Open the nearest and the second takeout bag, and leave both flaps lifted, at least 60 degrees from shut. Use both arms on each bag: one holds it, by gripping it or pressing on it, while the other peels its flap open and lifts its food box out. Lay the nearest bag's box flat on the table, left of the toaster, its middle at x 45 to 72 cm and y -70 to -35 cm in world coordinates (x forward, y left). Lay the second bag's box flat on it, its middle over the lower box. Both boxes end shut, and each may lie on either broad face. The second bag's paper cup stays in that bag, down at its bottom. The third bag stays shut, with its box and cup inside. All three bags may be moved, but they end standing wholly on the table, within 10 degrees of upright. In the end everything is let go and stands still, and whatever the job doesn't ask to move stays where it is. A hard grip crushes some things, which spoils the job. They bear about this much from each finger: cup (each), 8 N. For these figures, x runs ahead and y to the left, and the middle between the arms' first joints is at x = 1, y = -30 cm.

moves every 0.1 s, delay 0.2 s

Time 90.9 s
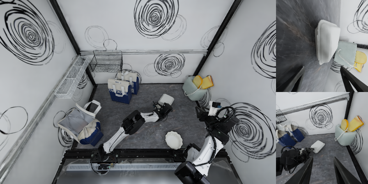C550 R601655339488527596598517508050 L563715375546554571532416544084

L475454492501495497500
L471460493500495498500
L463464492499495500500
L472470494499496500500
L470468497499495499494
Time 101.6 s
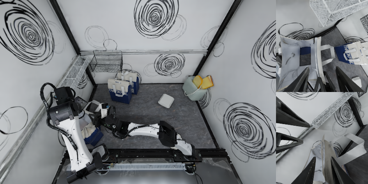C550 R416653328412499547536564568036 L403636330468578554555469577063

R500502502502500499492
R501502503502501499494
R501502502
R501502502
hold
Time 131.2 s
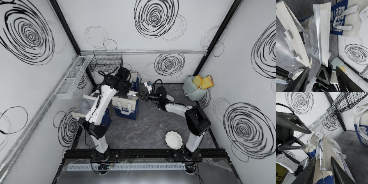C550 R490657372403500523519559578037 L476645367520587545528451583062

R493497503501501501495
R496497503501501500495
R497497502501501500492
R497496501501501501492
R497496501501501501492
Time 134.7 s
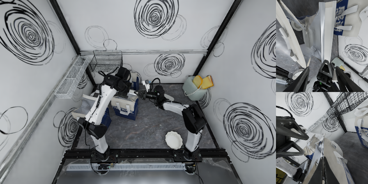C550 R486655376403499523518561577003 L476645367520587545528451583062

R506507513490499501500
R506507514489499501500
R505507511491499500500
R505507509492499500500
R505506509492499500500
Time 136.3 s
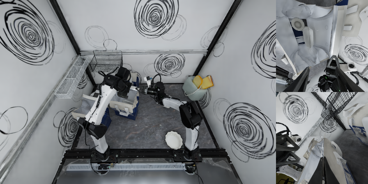C550 R489656386403498524515573566003 L476645367520587545528451583062

R501504501
R500503500
R500503499
R499503499
R499503499
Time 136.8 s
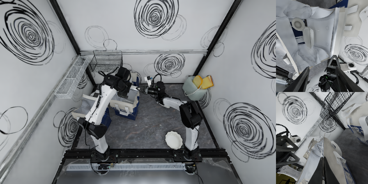C550 R490657387403499524515575565002 L476645367520587545528451583062

R500503499
R500503499
R500503499
R500503500
R499502499
R500502500
R500502500
R500502500
R500502500
R500502500
R500502500
R500502500
R500502500499500500504 L501515500495500502500
R500502500 L503530499490500504500
R500502500 L503536500489499504500
R500502500 L504544502487499506500
R500502500 L504549505486500507500
L504544506488500506500
L504546507487501507500
R500502500 L504546507487501507500
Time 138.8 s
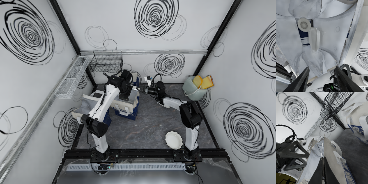C550 R490657387403499524515575564002 L476657367514593533529464588062

L503542506489501507500
L502545507490501506500
L501546507493501505500
L501536507495501503500
L501535509498502502500
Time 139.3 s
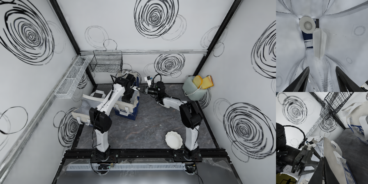C550 R490657387403499524515575564002 L477672369508597521531478592062

L501534511500503500500
L500528508
L500524506498504501506
L501520505497506502506
L501519502495506502500
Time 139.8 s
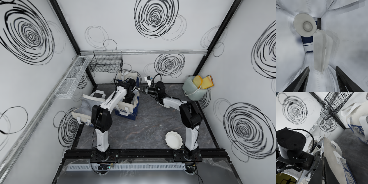C550 R490657387403499523515575564002 L477685371506598518532481593063

L499524499493505503500
L498525498492505503500
L499524497492504503500
L499521496492504502500
L499520496493504502500
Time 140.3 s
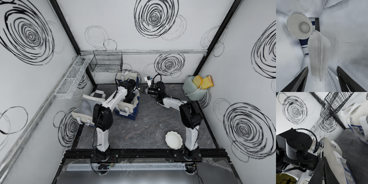C550 R490657387403499523514575564002 L477688373505598517536483591068

L499518495493503502500
L499519495493503502500
L499521495492503502500
L499520495492503502500
L499516495493502501500
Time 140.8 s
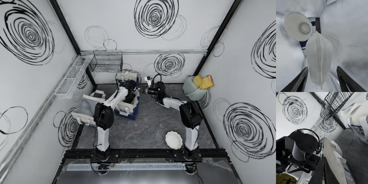C550 R490657387403499523514575564002 L477692373504599514539486591068

L499513495494502501500
L499510495495502501494
L499510494495502501494
L499510494495502501488
L499509495495501501488
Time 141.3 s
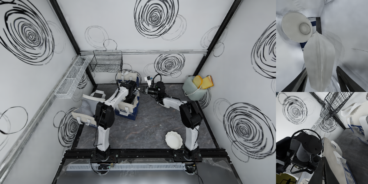C550 R490657387403499523514575564002 L477694373503599512539488591064

L499507496496501500488
L499506496496500501488
L498506496497500501488
L497506497497500501488
L497506497497500501488
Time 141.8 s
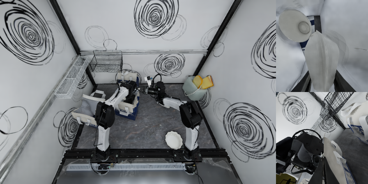C550 R490657387403499524515575564002 L477695373504599510541489591044

L498506497497500501488
L498505497498500501494
L498505498498500501494
L498505498498500501494
L498505498498500501504
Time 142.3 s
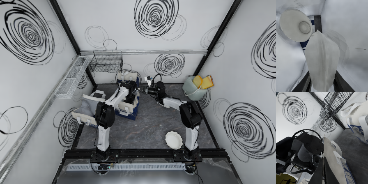C550 R490657387403499524515575564002 L477695373504599510541490591042

L498505498
L498505498
L498505498
L498505498
L498505498
L498505498
L498505498
L498505498
R500499500 L498493495498498501500
R500498500 L498481493498496500500
R500497499 L498466492501495500500
R499497499 L498453493504494499500
R499496499 L500445495508494498500
R500496499 L500435502515495496500
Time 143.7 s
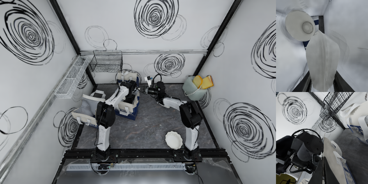C550 R490657387403499524515575564002 L476693371502600505540495591042

R500496500 L499430504519496494500
R500496500 L498425504522496493500
R500496499 L495416504526496491500
R500496499 L495426505524496492504
R500496500 L491425505524496492500
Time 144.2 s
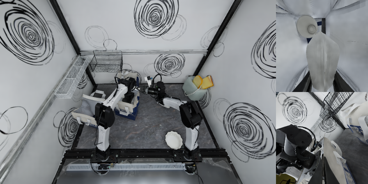C550 R490657387403499524515575564002 L476683369503600508538492592041

R500496499 L486421506526495493500
R500496499 L489429506524495493500
R500496499 L491428498524497493500
R500496499 L493427491524498492500
R500496499 L493424488524498491500
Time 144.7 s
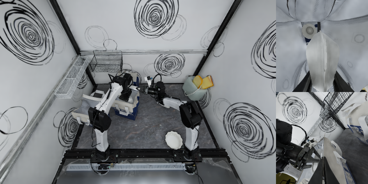C550 R490657387403499524515575564002 L472670369508598519534479592041

R500496499 L493418486527498490500
R500496499 L494417486527498489500
R500496499 L496420488527499489500
R500496499 L499418493528498489500
R500497499 L501417496529498489500
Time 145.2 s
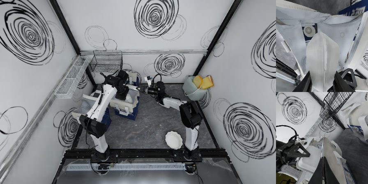C550 R490657387403499524515575564002 L469655365514594532532465588040

R500497499 L502418498529498489500
R500497500 L501429496526498490500
R500497500 L499432494524498490500
R500497500 L500434493523498490500
R500497500 L501433494524498490500
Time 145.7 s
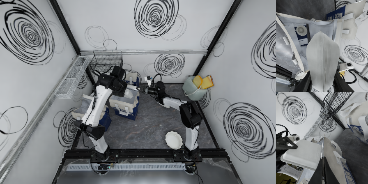C550 R490657387403499524515576564002 L469641365519587546529450582040

R500497500 L501437494523498491500
R500497500 L500442493521498492500
R500498500 L501442493521498491500
L501444492520498491500
L501446492519498492500
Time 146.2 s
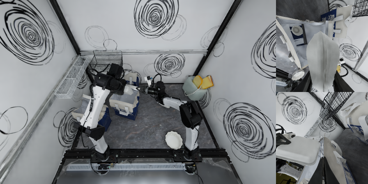C550 R490657387403499524515576564002 L469634366521582554527442577040

L501446492520499492500
L501448493519499492500
L501454493517499492500
L502454493517499492500
L502456493517499493500
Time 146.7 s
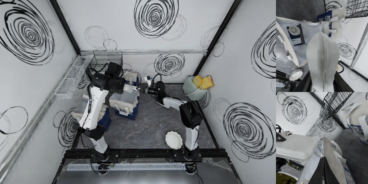C550 R490657387403499524515576564002 L469629365522579557525439575040

L501456493517499493500
L501456493517499493500
L501456494516499492500
L501458494516499493500
L499464495514499494500
L499477497509499496500
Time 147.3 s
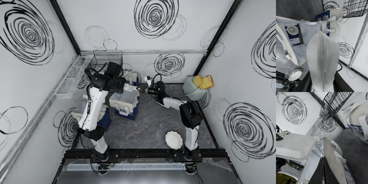C550 R490657387403499524515576564002 L470626365524576561524435572040

L500490502504499498500
L502501505
L503506505
L503508505
L503507504
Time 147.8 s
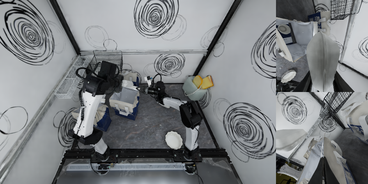C550 R490657387403499524515576564002 L469616363527567570519425564040

L502505502
L501503500
hold
hold
hold
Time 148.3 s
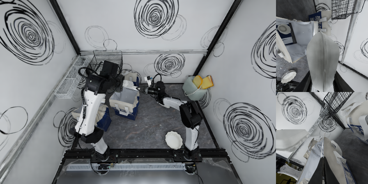C550 R490657387403499524515576564002 L470618364526568569520427565040

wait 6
R500499500501500500540
R500499500501500500540
R500496500502500501527
R500493500504500502505
R501492500504500502500
R500492500504500502500
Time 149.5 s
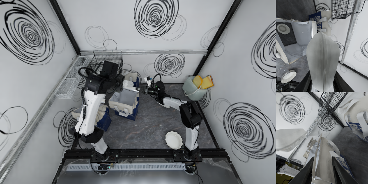C550 R490659387403502524516577561044 L470618364526568569520427565040

R500493499503500502500
R500495499
R500496500 L506499499501502499500
L513499498502504499500
R515500496 L518497498504505498500
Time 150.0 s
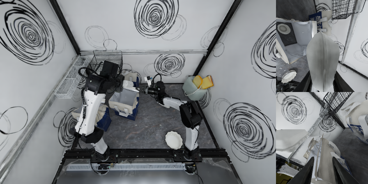C550 R490657387403499524515575564045 L470618364526568568520427565040

R530501493 L519492499506505497500
R534499492 L514488501507504497500
R539490490502503500500 L513486503507503496500
R538485485503505500500 L513487503507503497500
R536487481502505499500 L514489502507504497500
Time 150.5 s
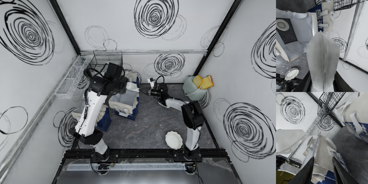C550 R498661386403501525517577562045 L476620362531569566525427564040

R538488482503508497500 L516490502507504497500
R539491483502511496500 L516489502507504497500
R541496482500513495500 L517487502507504497500
R542499484499515495500 L520488502507504497500
R543501486499516494500 L522490502507504497500
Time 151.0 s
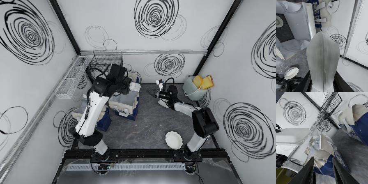C550 R514657378406503535525575561045 L482620361535566566527425560040

R543504487498516494500 L524492503507504497500
R543505487497516494500 L526493503507503497500
R543507487496516494500 L527491503507503496500
R543508486496516493500 L529490504507503496500
R543509485496517493500 L530492505507503496500
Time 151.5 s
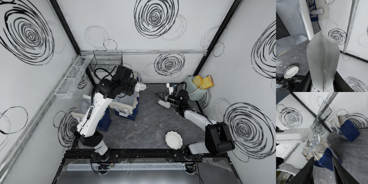C550 R530654370415506552540572557045 L491620360541563566531423555040

R543510485495517493500 L532496506506503496500
R543511485495516494500 L534500508505502497500
R544512485494516494500 L537504509505502497500
R544513484494516494500 L539506508505502497500
R542513483493515494500 L539507507505501497500
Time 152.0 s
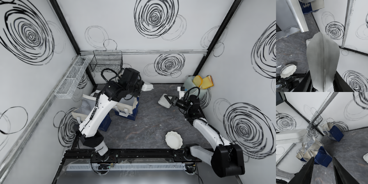C550 R547653363428511568555569547045 L502619357547558566532419549040

R542513482493515494500 L540506508505501497500
R542515482493515494500 L540507508505501496500
R541516481493514495500 L541509508504501496500
R541516481492514495500 L541510507504501497500
R540515480492513496500 L542509507505501496500
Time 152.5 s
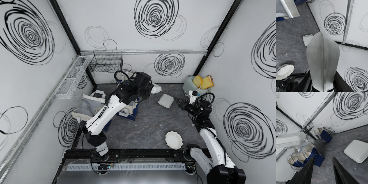C550 R565652356446515583569565534045 L516623356551556565534417545040

R538514479493512496500 L542509506505501496500
R536512478494511496496 L541508507505501496500
R535510478494511497500 L541509507505501496500
R533508478495510497500 L541509508504501496500
R533505478495509497500 L538510510504501496500
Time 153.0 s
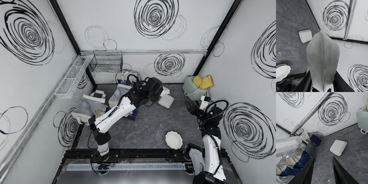C550 R584654349468521592579560514043 L531629354555554564536416541040

R532502478496509497500 L536510513505501495500
R531499479497509496500 L534509514505501494500
R516500485498503498500 L532514519505500494500
R502499492 L532523523504499496500
R493499497499496501500 L529527524504498497500
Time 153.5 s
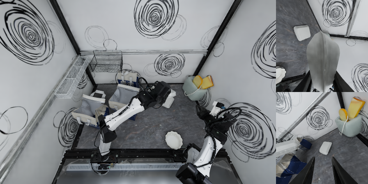C550 R602656341489525596583556494042 L544636356557552563536415538040

R493498499499496501500 L525530528503498498500
R495497499500497501500 L520530531504497497500
R495497499500497502500 L518529534504497497500
R496497499 L516531537504497497500
R498499500 L515532540504497497500
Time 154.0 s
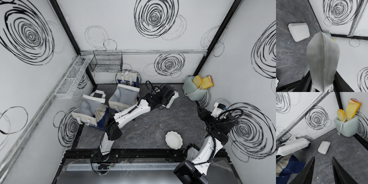C550 R602656339489526596584554495042 L553648362557551564535414538040

L515534539504498497500
L512523529504499497500
L513524528504499498500
L514525529504500497500
L515530534504499497500
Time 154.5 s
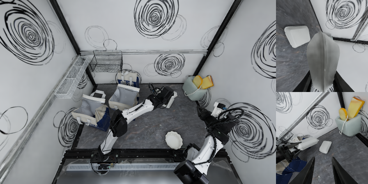C550 R601656339486526596583556497042 L557661372555550567532413538040

L512522529503500498500
L512520529504500497500
L514514529505500496500
L516512531505500495500
L512509525504501496500
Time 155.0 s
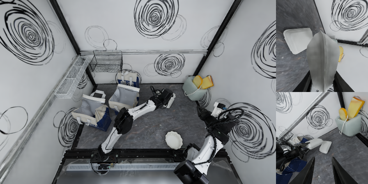C550 R601656339486526596583556497042 L560675380553551568533414539040

L509512521504501497500
L509510518504501497500
L511509517504501496500
L509508515503501497500
L507507515503501498500
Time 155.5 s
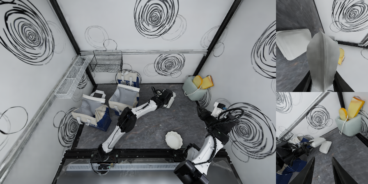C550 R601656339486526596583556497042 L564681386553549569531413538040

L506503515503501497500
L506502516503501497500
L506504515503501497500
L506506514503501498500
L506507513503501498500
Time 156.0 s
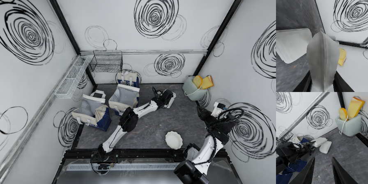C550 R601656339486526596583556497042 L566685388553549569531413538040

L506505513503501498500
L505501512503501498500
L504498511503501498500
L502497511503501498500
L502498510503501498500
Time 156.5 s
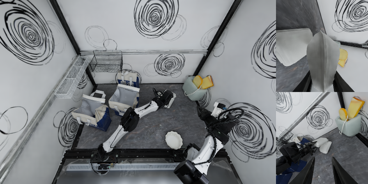C550 R601655339486526596583556497042 L567687389553549569531413538040

L502499510503501498500
L502500509502501498500
L502500505
L502499502
L502498499
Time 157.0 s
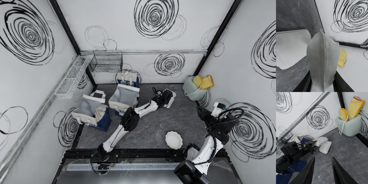C550 R601655339486526596583556497042 L567687391554547570530412536040

L501498499
hold
hold
hold
L503508502
